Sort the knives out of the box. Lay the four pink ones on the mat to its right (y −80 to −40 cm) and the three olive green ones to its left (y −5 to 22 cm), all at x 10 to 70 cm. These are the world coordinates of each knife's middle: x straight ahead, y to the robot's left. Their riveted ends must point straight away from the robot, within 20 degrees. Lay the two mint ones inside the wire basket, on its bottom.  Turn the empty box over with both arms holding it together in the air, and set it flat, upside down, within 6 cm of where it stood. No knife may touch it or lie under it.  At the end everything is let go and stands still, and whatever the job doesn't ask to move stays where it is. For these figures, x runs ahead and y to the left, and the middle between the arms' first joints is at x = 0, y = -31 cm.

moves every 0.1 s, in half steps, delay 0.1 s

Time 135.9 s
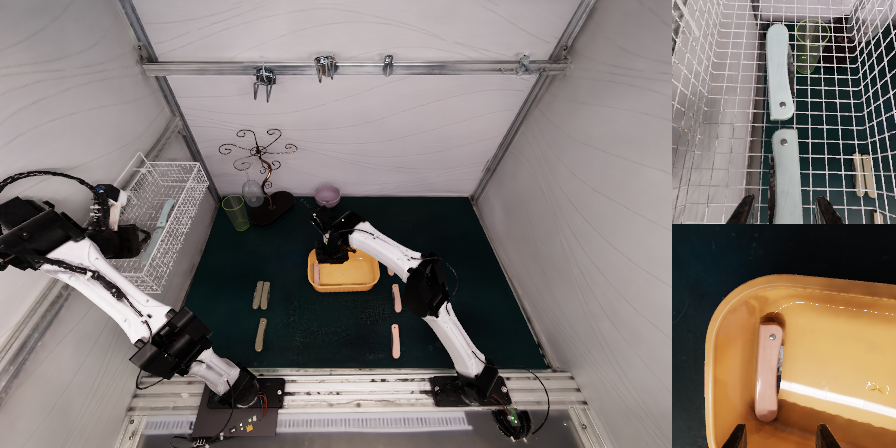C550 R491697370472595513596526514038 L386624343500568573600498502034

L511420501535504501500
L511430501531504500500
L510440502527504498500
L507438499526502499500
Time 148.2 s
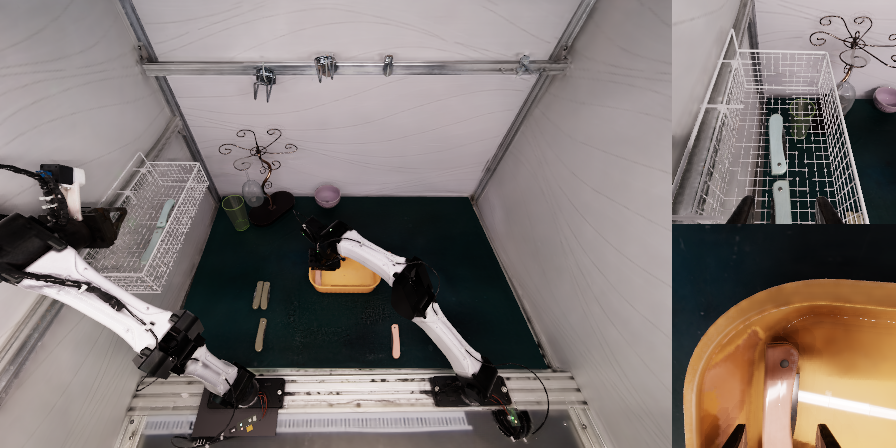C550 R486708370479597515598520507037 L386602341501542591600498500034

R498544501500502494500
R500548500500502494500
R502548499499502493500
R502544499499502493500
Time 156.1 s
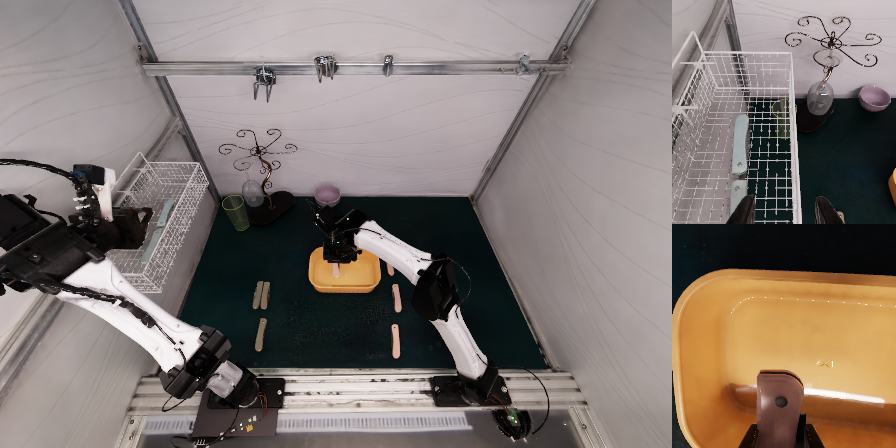C550 R501691368486597521599513504024 L402601341502542591600499498034

R561462488 L555500503500494500500
R560462491504498502500 L554496501500494503500
R561462488 L558502503498494501500
R577466482501498502500 L569510507496494501500
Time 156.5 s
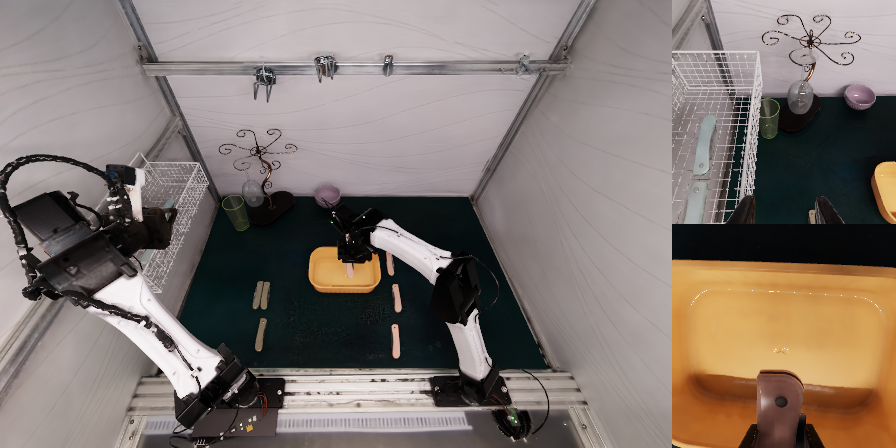C550 R512689367488597520599511503024 L414602341504543590600499496034

R562466486 L551508504497492503500
R561466488503498503500 L538516504494494505500
R564472482 L529530512489498509500
R580478474500496500500 L539546522482506510500
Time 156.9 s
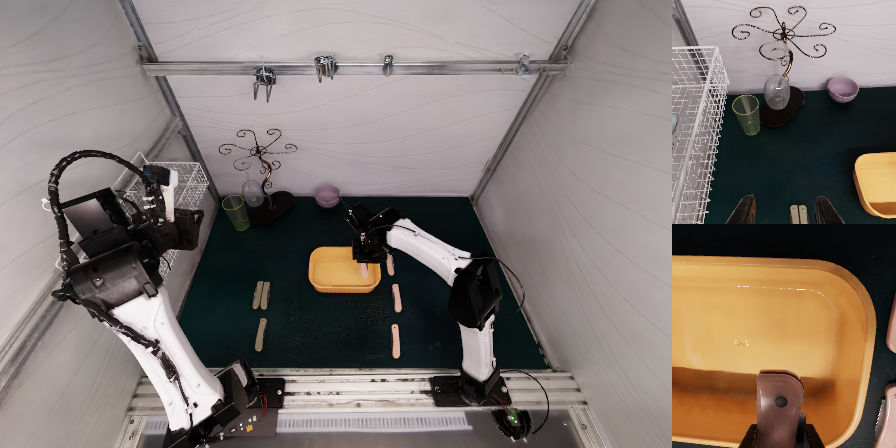C550 R524688365491598520600509502024 L426604342507546589600500492034

R560474481 L527536516487504509500
R558476485503498503500 L513536515488504510505
R560486481 L506544516486508512505
R577496473500496500500 L515554521483516511500
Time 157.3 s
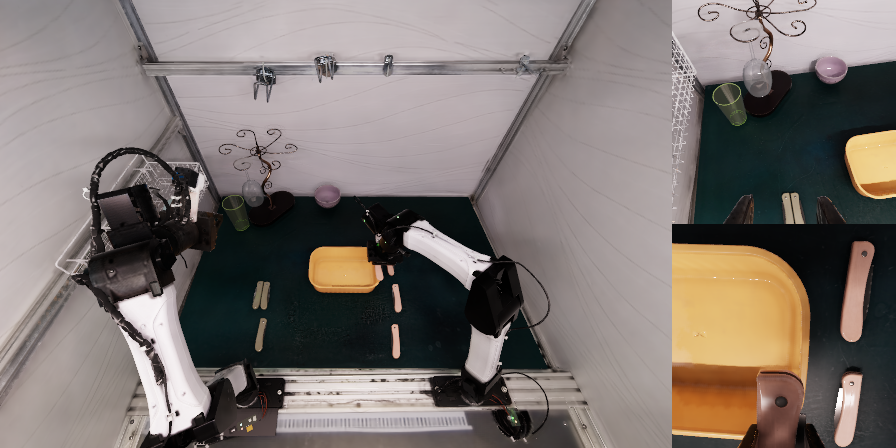C550 R536687363493598520600507501024 L433610344512553584599503484037

R558490482 L514542517486514512500
R554492486503496503500 L514544517486518512500
R555502484503496503500 L516546515486522512500
R570514477498496501500 L520558517483528511500
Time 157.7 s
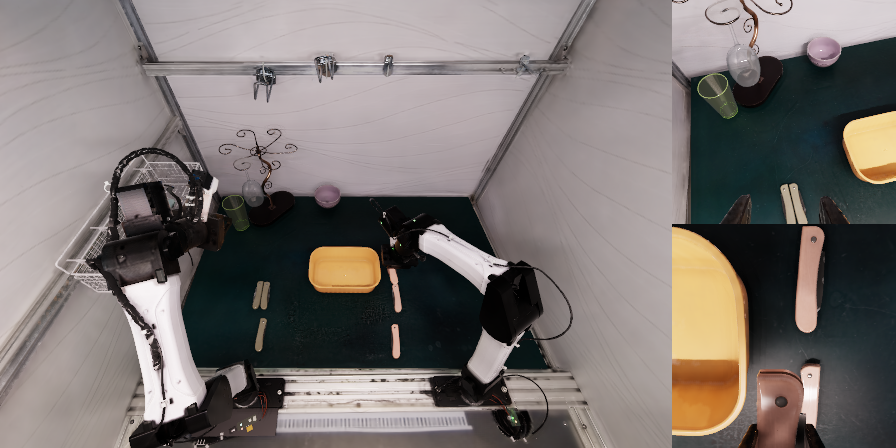C550 R547689361496598519600504501024 L435616347516559579597505477039

R554504483 L519550513487522509500
R548506485501496504500 L525550510488526508505
R548512485503494503500 L529548509490530506505
R563522478501494502500 L532552512487534506500
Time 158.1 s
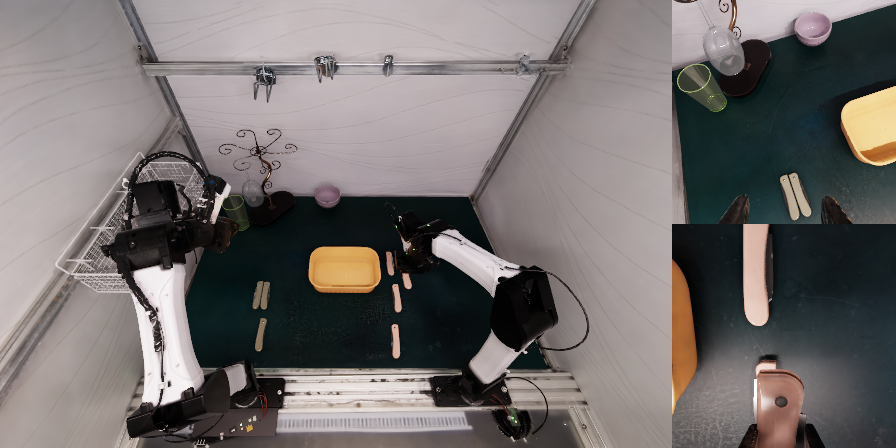C550 R558694359498599517600502500024 L437624350521566572594506466042

R547512484 L526544512490528503500
R545512488504496505500 L528546511490530503500
R548514491504494505500 L531548508490534503500
R562524484503496503500 L536554511488538502500
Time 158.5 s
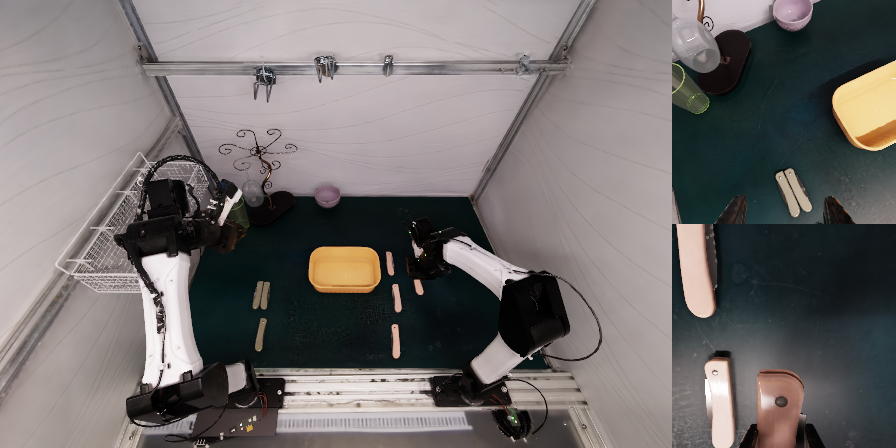C550 R568699356500599515600500499024 L439630353528570565589506455043

R546516487 L531546508490532501500
R542516488503494503500 L531548508492532499506
R548516491504494502500 L533548508493534498506
R562524486504494502500 L538554510492540497500
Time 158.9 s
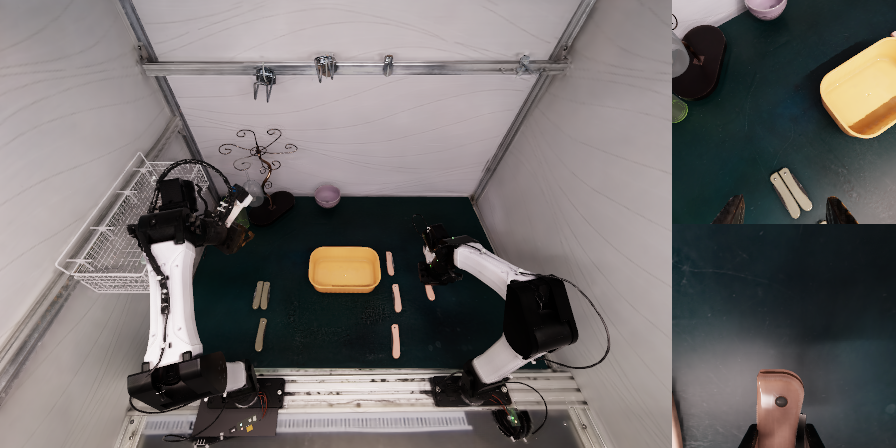C550 R578704354502599514600498498024 L442637355536574557582504443047

R545516488 L532544510493532498500
R517528496505494503500 L536552511493538495500
R494540502507492505500 L543562513495546494500
R488536502505494506500 L539552509495540494500
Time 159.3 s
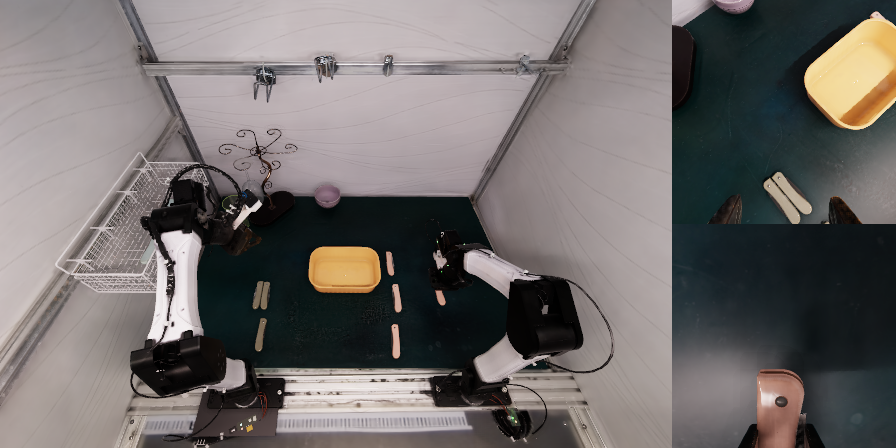C550 R587710353503599514600497498024 L445645358544576548573501431049

R490530501502496506500 L541560515495544491508
R490522503502496506500 L543562516498548488508
R488514502502496506500 L540548510499540490500
R489510496500498506514 L542558512498544486505
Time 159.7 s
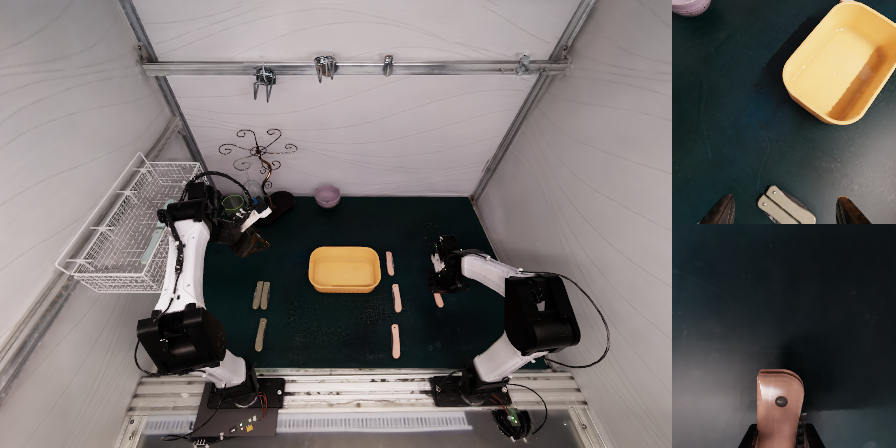C550 R587714353503599516600497499024 L449655361554576536558496419056

R489506493500498506514 L544560512501548483505
R488504492497498505509 L541546507503540485500
R488474489497498505500 L542550509501540483505
R488444489497498505500 L545548506504542480505
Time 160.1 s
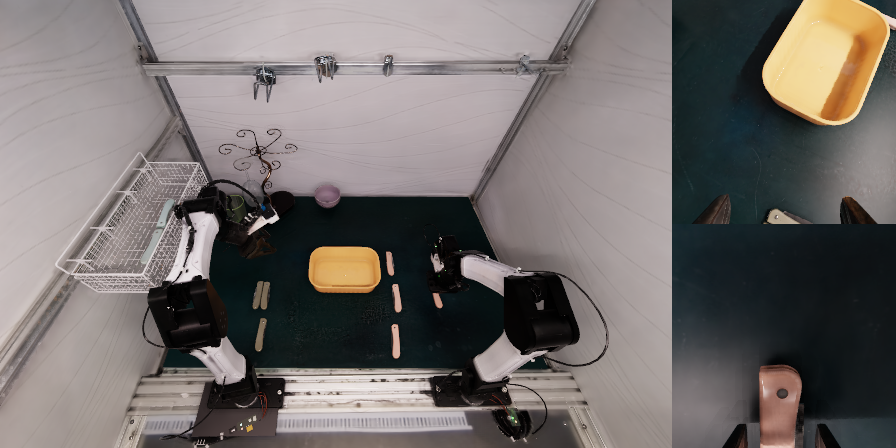C550 R587715354503598517600497499037 L452664365563574524542493410062

R491432492 L542544506503538479500
R469430498509490511500 L543554510502540477505
R448444492517480517500 L546556514505542475505
R447464485511480517500 L542538509506536476500
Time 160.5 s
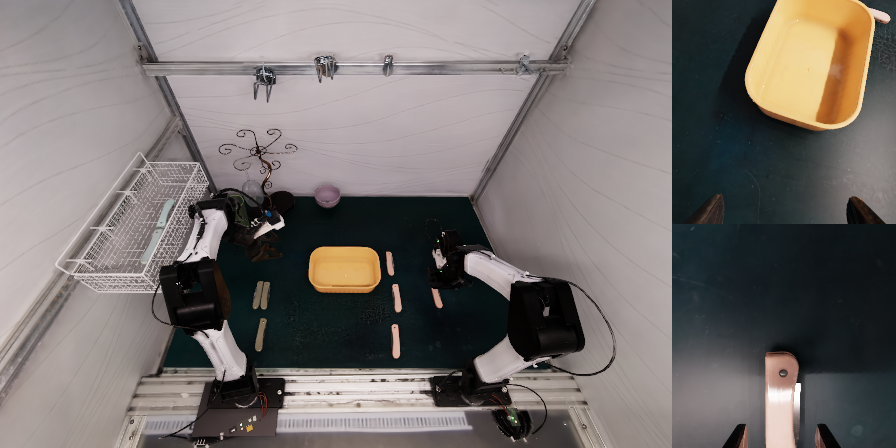C550 R586708354502598519600498501037 L456674368571569513526491404069

R442474484513476518500 L545542509506536474506
R438476489517476520500 L546542508507536471506
R441478490518476518500 L545538509505534472500
R439472494523476517507 L548550507502532469500
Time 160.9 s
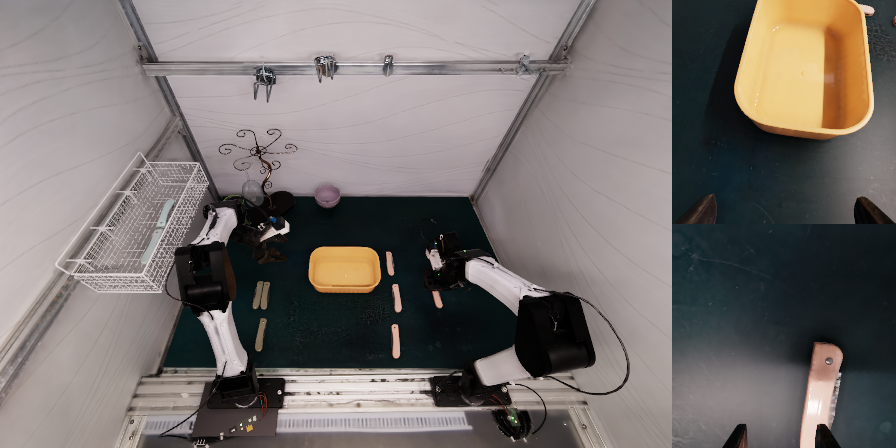C550 R578705352493597525599504511037 L460684373579562503508494401076

R440468501526476518507 L549552505502530469500
R438470501527476519505 L552554508502530469500
R438468501527476519507 L557558502501526470500
R436468502527478519506 L561560495499520474500
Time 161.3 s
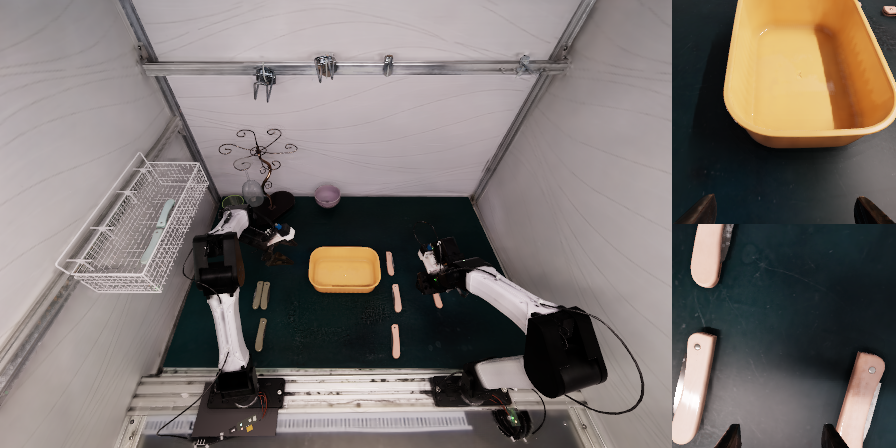C550 R571702351484593533597508522045 L465696377584553493493498400076

R437466504528478518500 L563558488496516477500
R449472504523482515500 L550538491497510481500
R443468504527480516508 L533522490495506485500
R432462503534476518508 L518504490495502488500
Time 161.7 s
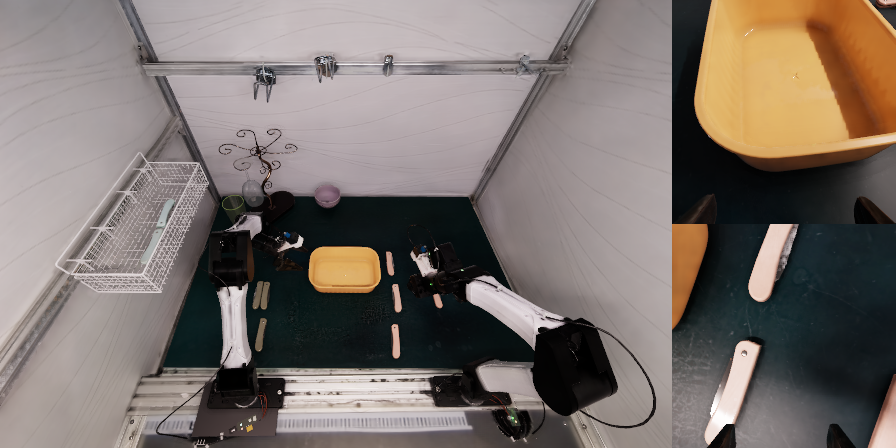C550 R565700351477589540594511531049 L472705377587548486484500401076

R418460499541470520513 L514494488494500490500
R410454503545470522509 L511494488491500492500
R410456509548470522515 L511494485491500492500
R411456510549472521511 L510494484489500493500
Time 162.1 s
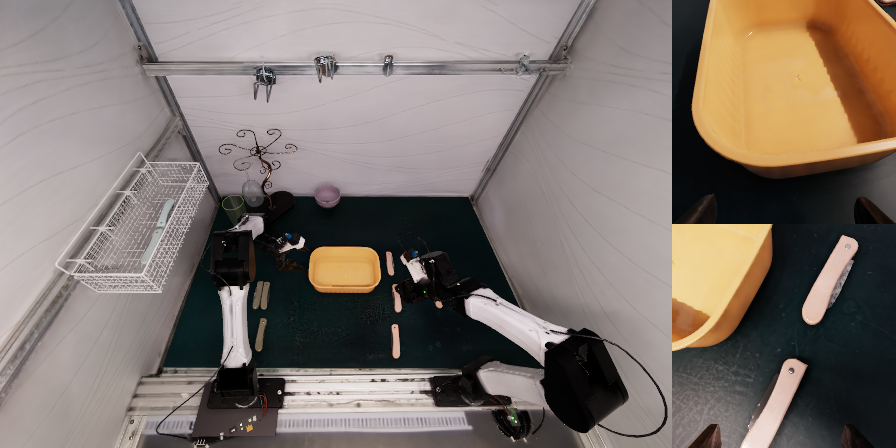C550 R554698349465579550588510546068 L474706377587546486483503402076

R413468512554474520506 L510496484489500493500
R415472515555478519500 L508498485489500496500
R436472518546486516500 L505500488490500498500
R451478529536492514500 L502502490493500498500
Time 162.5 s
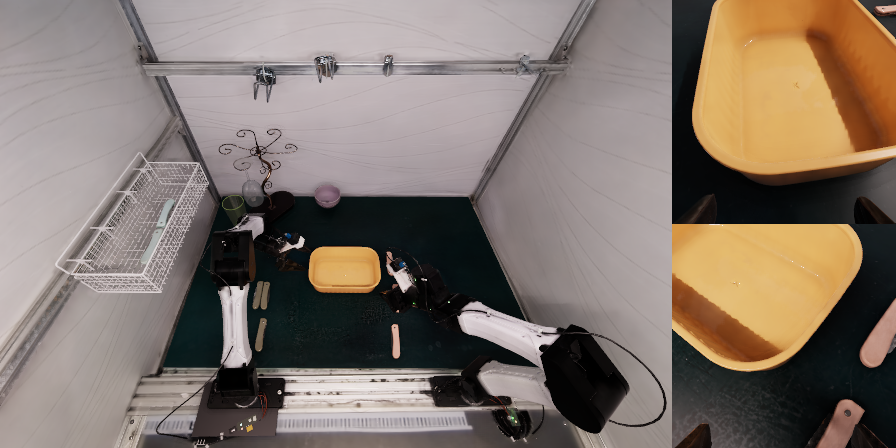C550 R542699347452567557580506560076 L475705377589544486483501401076

R462480535530496514500 L500504494
R465490530526498512500 L500504497
R469496522519496510500
R472488519519496510500
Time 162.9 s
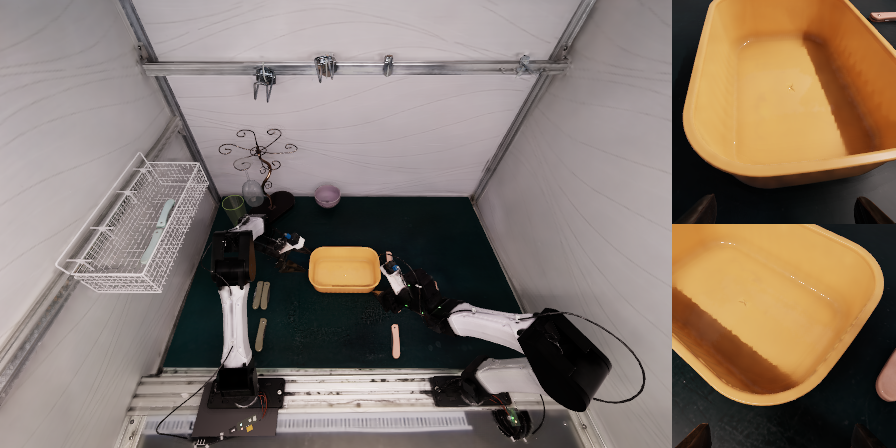C550 R537702350449561561578502562076 L475706376589543484484498401076

R474484519519498510500
R478486514516498510500
R478490511514498507500
R479490510514496507500
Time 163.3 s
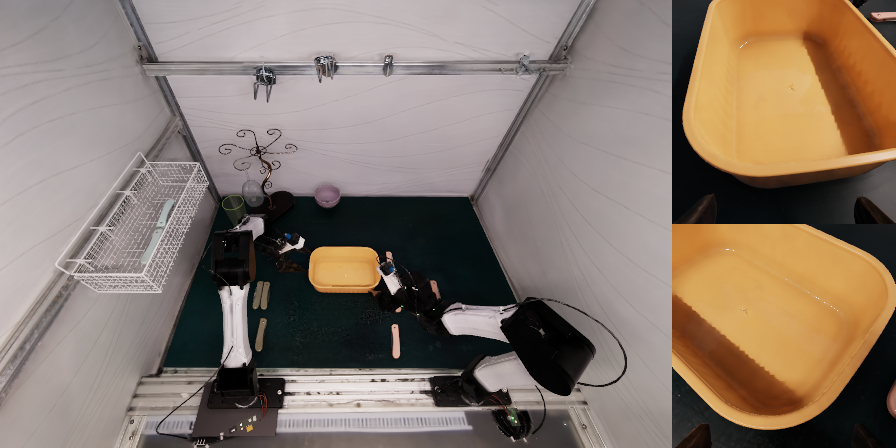C550 R535703352448557563578501563076 L475706376589543484484498401076

R481490508512496508500
R485486507511498507500
R487482503508498506500
R488480502508498506500
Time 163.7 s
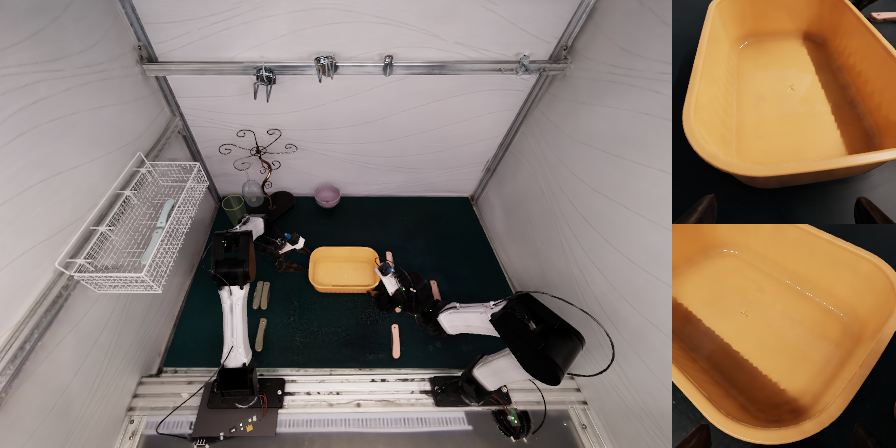C550 R534705352447556564577500563076 L475706376589543484484498401076

R488482502508498506500
R490482503508498506500
R493486501505498503500
R496492501
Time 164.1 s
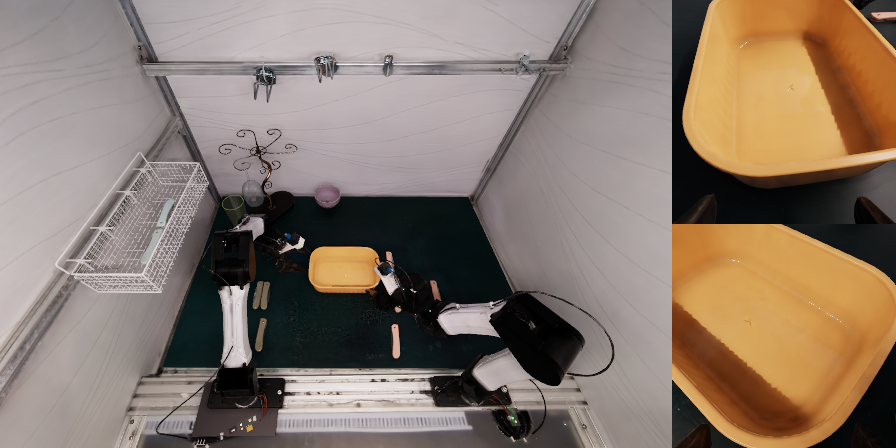C550 R532703353446553565577500564076 L475706376589543484484498401076

R497496500
R500496500
hold
hold
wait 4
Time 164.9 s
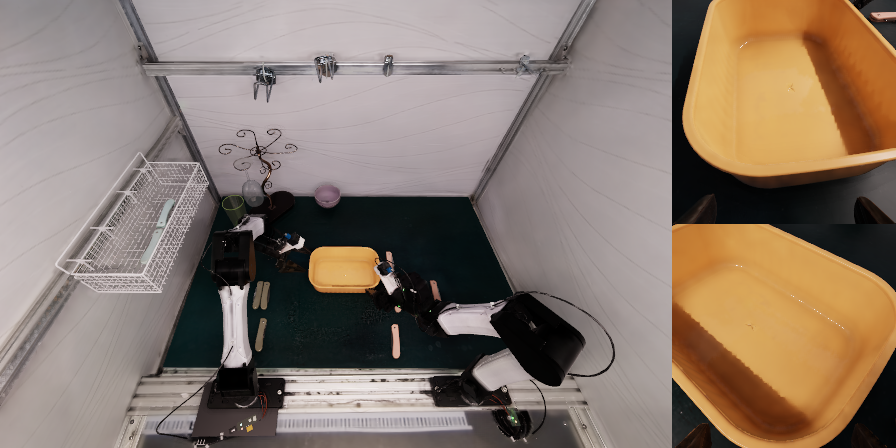C550 R532702353445552565577500564076 L475706376589543484484498401076

hold
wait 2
R492522512 L517508496
R484544524 L536516493
R478540527 L542514488
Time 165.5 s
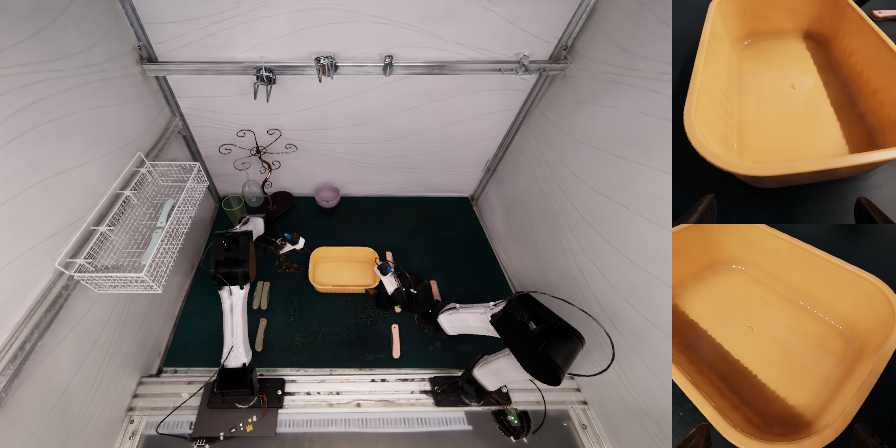C550 R532702353445552566577500564076 L475706376589543485483499401076

R470518526 L542500491
R464472526512498511500 L528482499
R461458525515496514500 L518470503502496496500
R465444517511494517500 L513444502500496494500
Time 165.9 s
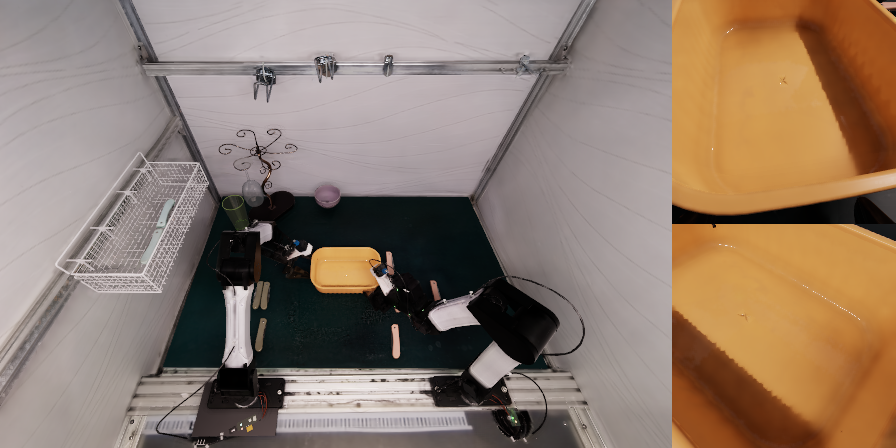C550 R531710355448556565577499563076 L481712373588543482482496402076

R465424517511492517500 L514422501499496493500
R466412516505488527500 L510404494489492493500
R467406517500484537500 L508392488479488494500
R466416516492478546500 L506390479465482493500
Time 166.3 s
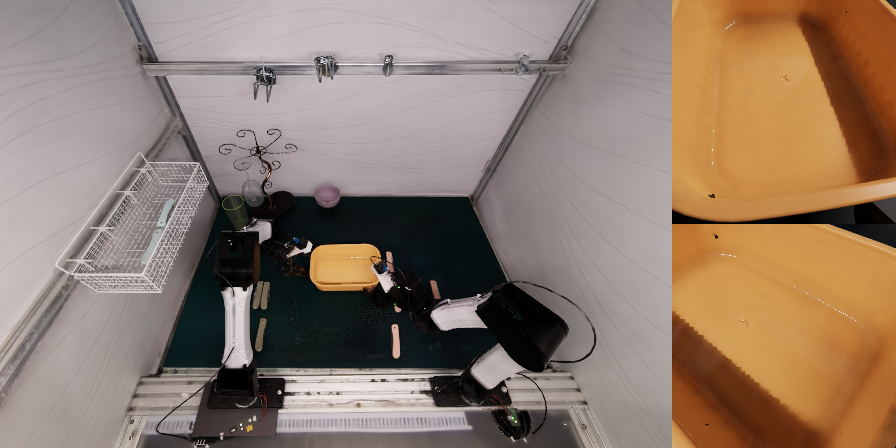C550 R531706356447554566578499563076 L481709373588544483483496401076

R465426511483474551500 L506396474454478492500
R464426510480474554500 L506402474447476493500
R462420508477476556500 L507406471444474493500
R462418508476478555500 L509408474442472494500
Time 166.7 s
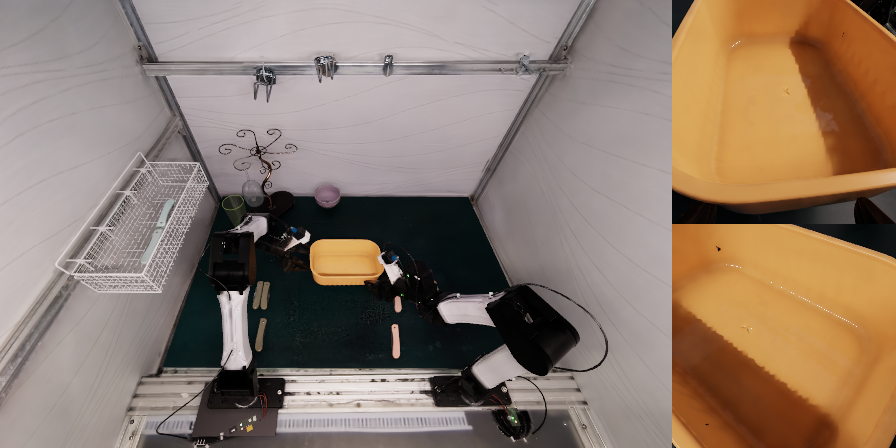C550 R531699358435548559573517566076 L480699372590542485492482402076

R465418509475478553500 L510406475442472494500
R468420509472480550500 L513408478442472494500
R467424507469480550500 L514410480442472494500
R468430506467482547500 L515414484442472494500
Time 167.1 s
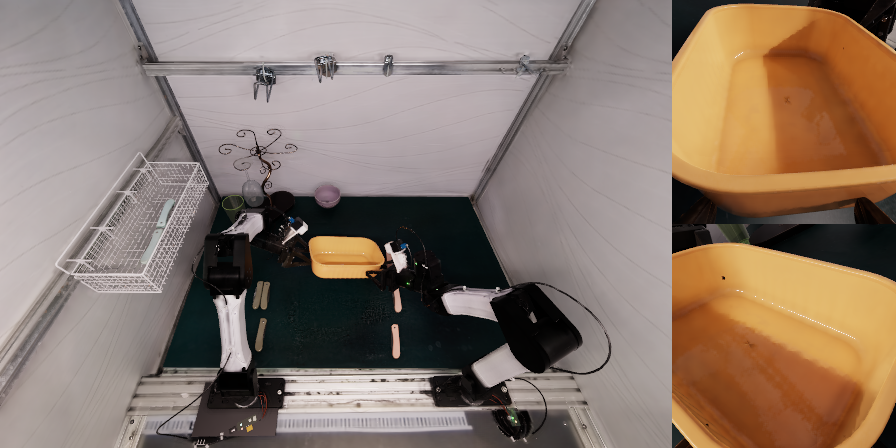C550 R531692361425541552566540564076 L479690371591540487505459409076

R469436503464482544500 L517416486442474494500
R467442502460480542500 L518418490442474494500
R466444500459480541500 L520420496445474494500
R466446497457480539500 L523418502448474494500
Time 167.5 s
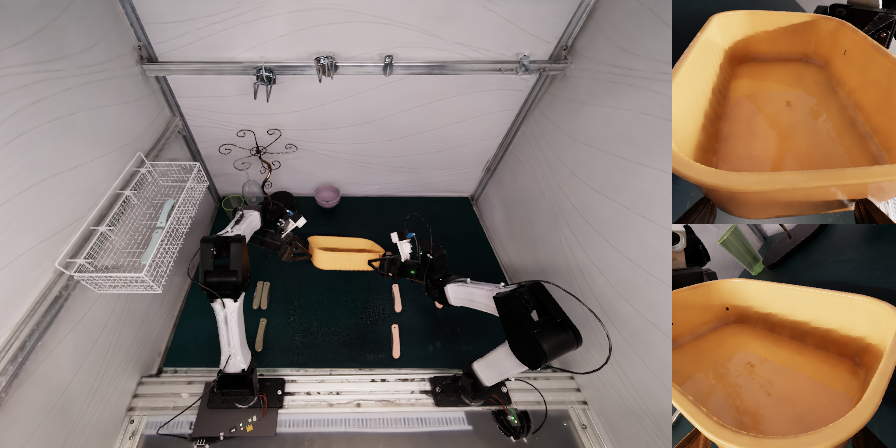C550 R531685366419534547557563553076 L479683370592538489518434427076

R465446493459480538500 L522420505449474496500
R465448493457482536500 L524424506451474498500
R465448493457482536500 L525432505449476499500
R468448496458484534500 L526440506449478499500
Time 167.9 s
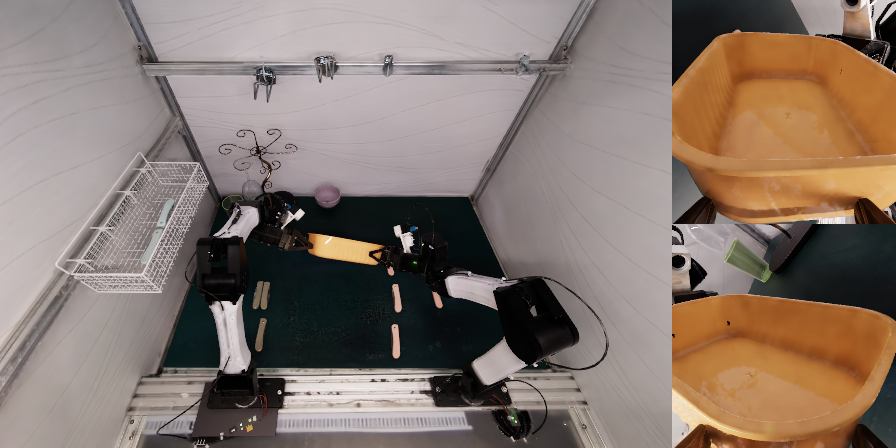C550 R531682368416532543549580536076 L480676371593537492528419449076

R468448496458484531500 L529446509452478499500
R469450498457486529500 L529452509452478499500
R469454498457486529500 L531458508452480502500
R470456499457488526500 L532462510453480503500
